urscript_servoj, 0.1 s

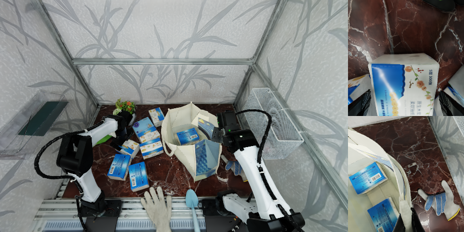R joints 12 62 71 -64 16 20, 270 -298 273, 60 -16 -79, -25 -97 1, 8. L joints -14 106 76 -58 -10 -78, 341 248 78, 8 16 -98, 90 -44 0, 94. Camera -124 -60 881, 65 -1 -76, -1 -100 0
servoj([0.2017, 1.0899, 1.2453, -1.1117, 0.2770, 0.3535]) # right
rq_move(234) # right
servoj([-0.2435, 1.8453, 1.3246, -1.0042, -0.1684, -1.3636]) # left
rq_move(1) # left

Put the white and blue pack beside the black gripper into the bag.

servoj([0.1918, 1.0943, 1.2492, -1.1068, 0.2754, 0.3219]) # right
rq_move(254) # right
servoj([-0.2296, 1.8936, 1.2942, -0.9346, -0.1699, -1.3462]) # left
rq_move(0) # left
